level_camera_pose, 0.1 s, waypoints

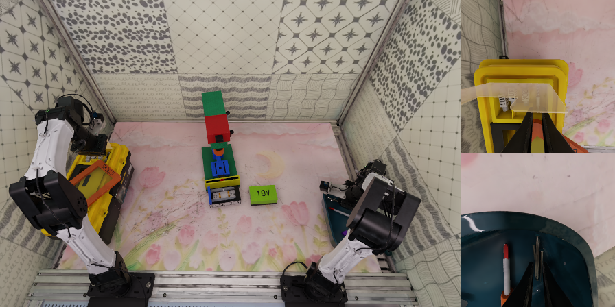R 430 855 415, -3 97 26, 38 -23 89, 15. L -470 679 519, -4 96 27, 100 5 -3, 14. Camera 883, 0 80 60, 100 0 0
R608714354497597526538477589015 L383670380496596527600505497014

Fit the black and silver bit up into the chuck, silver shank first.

R608714354497597526539477589016 L383673380497597523600504498014
